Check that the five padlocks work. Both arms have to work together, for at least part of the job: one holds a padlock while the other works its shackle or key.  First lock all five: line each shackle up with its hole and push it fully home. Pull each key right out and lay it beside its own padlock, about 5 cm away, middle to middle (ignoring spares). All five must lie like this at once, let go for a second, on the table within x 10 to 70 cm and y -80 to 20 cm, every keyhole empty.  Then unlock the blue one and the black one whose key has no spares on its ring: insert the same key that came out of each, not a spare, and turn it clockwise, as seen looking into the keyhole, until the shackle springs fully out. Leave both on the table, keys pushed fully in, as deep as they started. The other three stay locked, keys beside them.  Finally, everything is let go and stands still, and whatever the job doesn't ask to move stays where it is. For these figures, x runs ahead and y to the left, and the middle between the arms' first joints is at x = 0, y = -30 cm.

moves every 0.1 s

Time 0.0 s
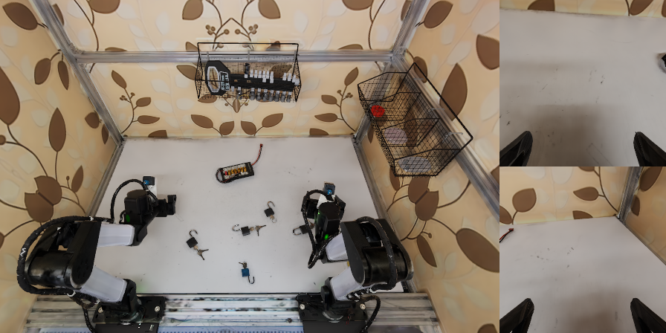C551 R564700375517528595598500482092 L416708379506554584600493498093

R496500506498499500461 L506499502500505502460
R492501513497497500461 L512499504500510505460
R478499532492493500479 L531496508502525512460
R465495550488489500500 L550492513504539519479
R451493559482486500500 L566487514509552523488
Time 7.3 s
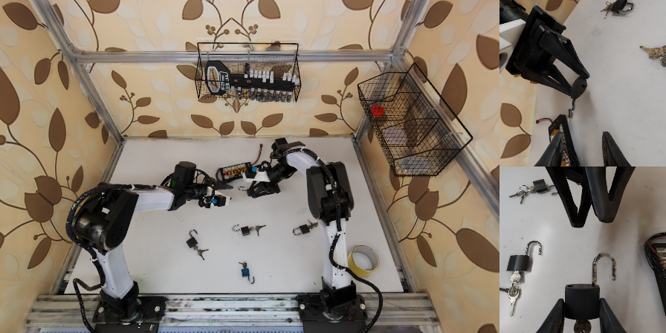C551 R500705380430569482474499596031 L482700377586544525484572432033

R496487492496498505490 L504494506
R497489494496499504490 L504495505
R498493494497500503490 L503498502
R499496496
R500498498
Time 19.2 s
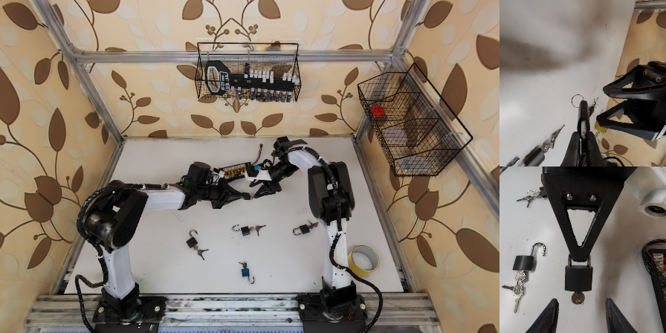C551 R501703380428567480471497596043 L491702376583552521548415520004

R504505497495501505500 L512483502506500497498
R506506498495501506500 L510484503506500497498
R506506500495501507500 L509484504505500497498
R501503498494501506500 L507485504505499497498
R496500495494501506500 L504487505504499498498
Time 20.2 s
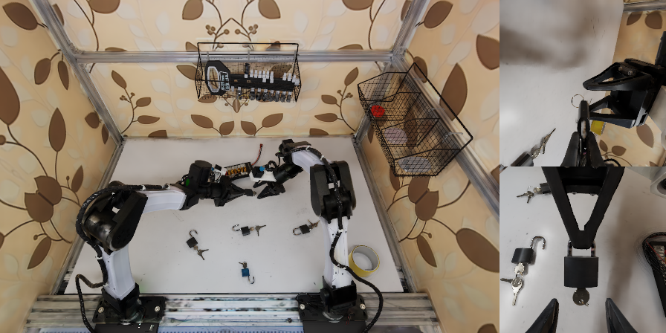C551 R504705381426564480472497596043 L493698377584548524545412516004

R496499495495501503500
R497499497497501502500
R498500498
hold
hold
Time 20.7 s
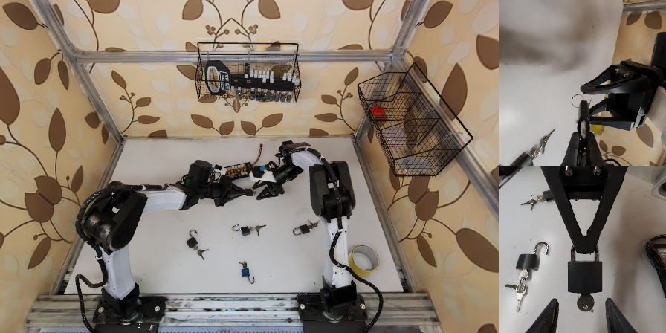C551 R503705380424561478473500596043 L493698377584548524545412516004

hold
hold
hold
R499500502
R498501503502500499500
R498501503
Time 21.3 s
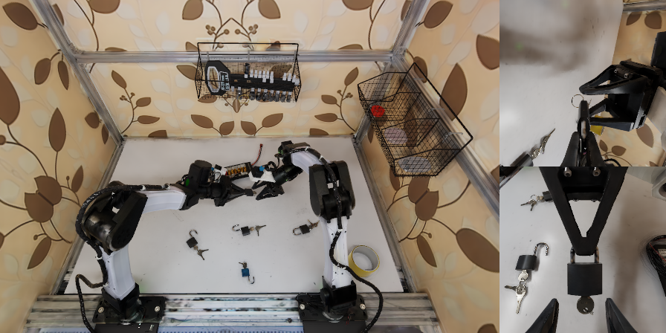C551 R503705380424561478473500596043 L493698377584548524545412516004

R498501503503500499500
R500501502
R501501502
R501500502502500499460
R501498502502500499460
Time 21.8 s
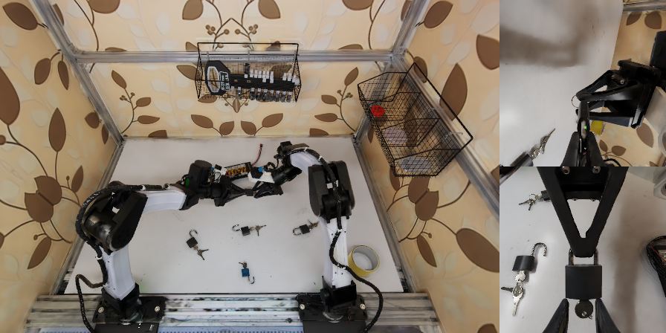C551 R502706380424561478473500596023 L493698377584548524545412516004

R501498502502500499478
R501498502501500499486
R501498502501500499486
R501498501501500499486
R504500502
R506501503
R511503504 L498500499
R516506505 L497499499
R519509506 L495498498
R523511507 L493497497
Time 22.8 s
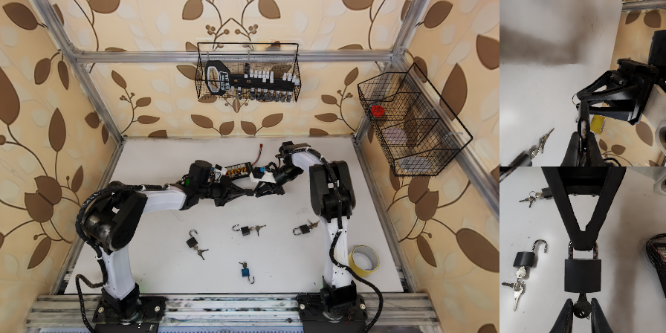C551 R505706380424561479473499596015 L493698377585547524545412516004

R523513508 L491497496
R521513507 L489498495
R518512500501498494490 L490501494
R518512493502498489490 L491503492
R518511484504498481490 L494508492498501502498
